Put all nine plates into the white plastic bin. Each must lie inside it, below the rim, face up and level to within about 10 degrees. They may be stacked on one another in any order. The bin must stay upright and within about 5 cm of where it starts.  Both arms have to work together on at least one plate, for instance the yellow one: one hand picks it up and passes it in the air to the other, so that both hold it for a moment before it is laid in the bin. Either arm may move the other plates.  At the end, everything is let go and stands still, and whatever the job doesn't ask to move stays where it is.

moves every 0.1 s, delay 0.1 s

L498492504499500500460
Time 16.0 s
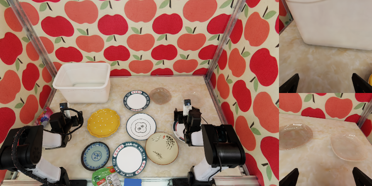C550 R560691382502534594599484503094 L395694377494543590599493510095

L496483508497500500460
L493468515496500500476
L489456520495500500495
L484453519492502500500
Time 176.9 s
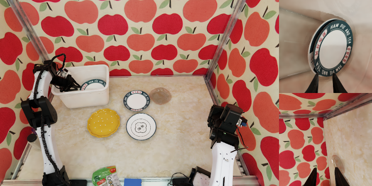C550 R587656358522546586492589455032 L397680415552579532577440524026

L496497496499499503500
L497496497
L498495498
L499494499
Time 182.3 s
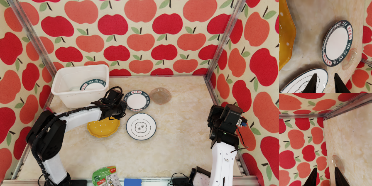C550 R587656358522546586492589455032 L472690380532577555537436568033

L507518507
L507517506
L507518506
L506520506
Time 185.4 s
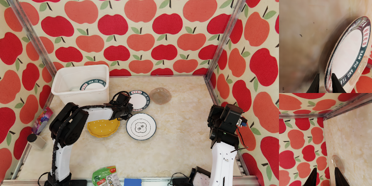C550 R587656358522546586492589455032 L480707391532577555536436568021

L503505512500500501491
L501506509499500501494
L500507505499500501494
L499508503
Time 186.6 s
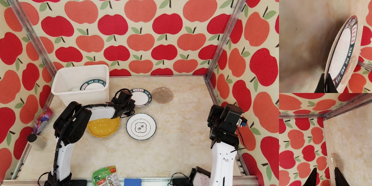C550 R587656358522546586492589455032 L484704396536570562532428562006

L490465490507500498495
L493457496510500496495
L496460502510500496496
L499462508510499496496
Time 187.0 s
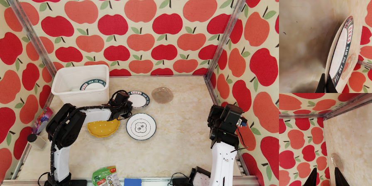C550 R587656358522546586492589455032 L480701391536570561532429563005

L502463511510500496496
L503463512510500496496
L503463512510500496496
L503463511510500496496
L504465511510499496496
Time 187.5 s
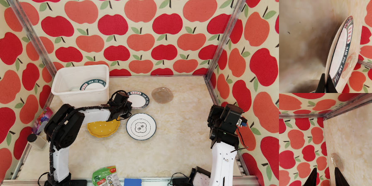C550 R587656358522546586492589455032 L480699391536569562532428561005

L504473510508499496496
L503484508506500497496
L502493505503500498496
L503496503
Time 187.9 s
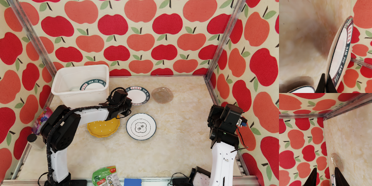C550 R587656358522546586492589455032 L480693392538564567530423557005

L502498502
L502499501
L501499501
hold
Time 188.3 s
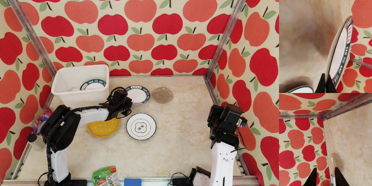C550 R587656358522546586492589455032 L480692393538563567530423556005

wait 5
L501492495501498500496
L502483489502497500496
L498467484504495500496
L495455478505495499496
L482447480505497500496
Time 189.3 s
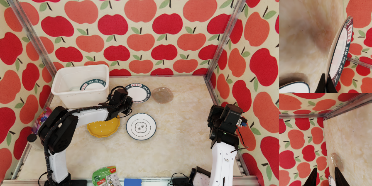C550 R587656358522546586492589455032 L482682391538558572527419552005

L469448483504499502496
L455459491502503504496
L446468497500507506496
L447484502498509507496
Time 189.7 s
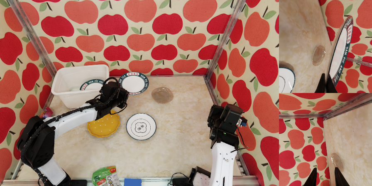C550 R587656358522546586492589455032 L474661389540549577524413543005

L457496501496512506496
L467500500496515505496
L483501497496514503496
L483495498498514501496
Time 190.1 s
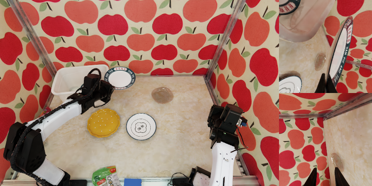C550 R587656358522546586492589455032 L456657393540552576529415543005

L478491501499514500496
L471489503499515500496
L477492502499512500496
L479496502499513500496
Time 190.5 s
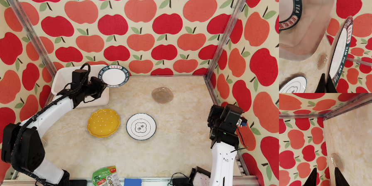C550 R587656358522546586492589455032 L445653396545552573532415541005

L480502502497514500496
L475505504496516499496
L479509504495512499496
L479514503494513500496
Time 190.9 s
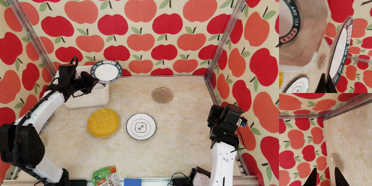C550 R587656358522546586492589455032 L432648401549550571536414536005

L479515502493514500496
L475513505494516499496
L481513502494513499496
L480515501493513499496
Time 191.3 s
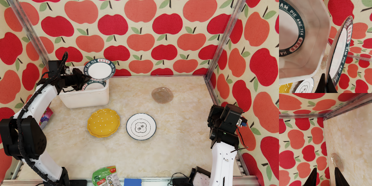C550 R587656358522546586492589455032 L423648404553552567540415535005

L480517500492514499496
L482516501492515498496
L476520501490514499496
L474523500488514500496
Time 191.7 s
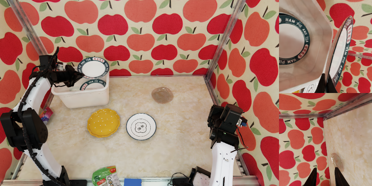C550 R587656358522546586492589455032 L413648409555554563545417532005

L479525498488515501496
L485527494487514500496
L493527488486512498496
L499525487487511497496
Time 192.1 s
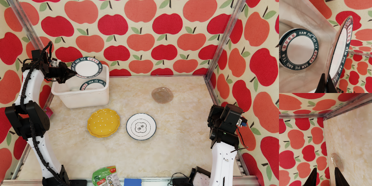C550 R587656358522546586492589455032 L402650414555561557554422532005

L504527487489512497496
L506530488491512497496
L507540491492515499496
L506548493493517501496
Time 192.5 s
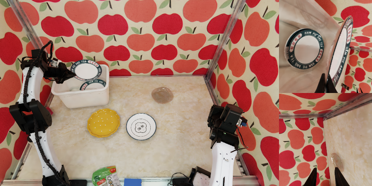C550 R587656358522546586492589455032 L400654414556566551560426529005

L505555496493517501496
L505556493492515500496
L506549491492512499496
L506541491492509498496
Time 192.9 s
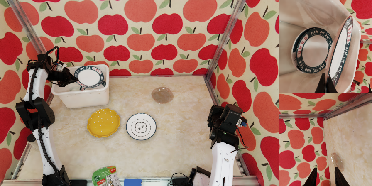C550 R587656358522546586492589455032 L400666416558570543568430521005

L507536491492506497496
L507536490490504496496
L508537490489503495496
L507534490489503494496
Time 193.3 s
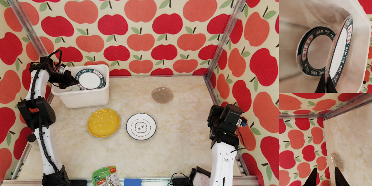C550 R587656358522546586492589455032 L399672417557572540572433518005

L508533490489502494496
L508532489489502494496
L508531489489501493496
L508531489489501493496
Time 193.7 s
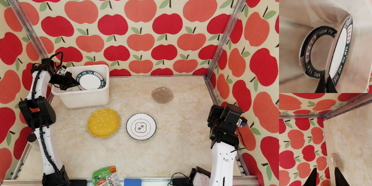C550 R587656358522546586492589455032 L399675417557572539572433519005

L508531488489501493496
L509528488489501493496
L508526488489501493496
L508523488490501493496
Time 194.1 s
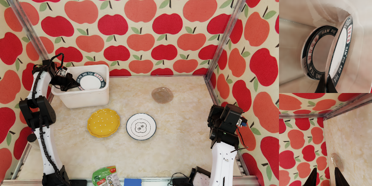C550 R587656358522546586492589455032 L399677417557573539572433519005

L508523488490501493496
L509523488490501493496
L509522487489501493496
L509519489490501493496
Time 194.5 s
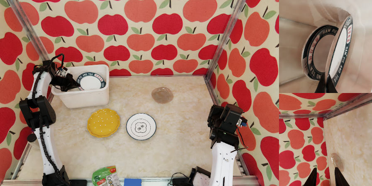C550 R587656358522546586492589455032 L399679417557573537572433520005

L508512491493501494496
L506503493496501495496
L505496496499501497496
L503494499
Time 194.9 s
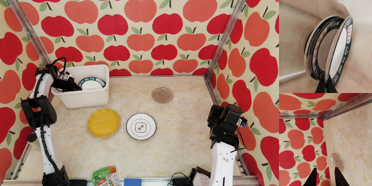C550 R587656358522546586492589455032 L400684415561573531569432525005

L502495500
L500495501
L499496501
L499496501
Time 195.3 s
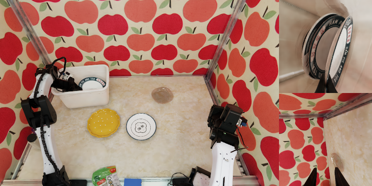C550 R587656358522546586492589455032 L401684414562572531568431525005

L499496501
L499496501
L499496501
L499496501
L500497501
L499496501
L499497501
L499497501
L500498501
L500498501
L500502501500499500496
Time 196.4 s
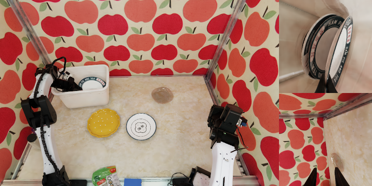C550 R587656358522546586492589455032 L401683414562572531568431525005

L499507500499498500496
L500507500
L500506498
L500502499498498499514
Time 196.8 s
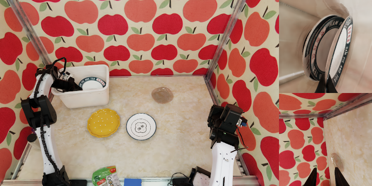C550 R587656358522546586492589455032 L401685415562572532568431524005

L499501499498499500509
L500501498498499500506
hold
L500503498
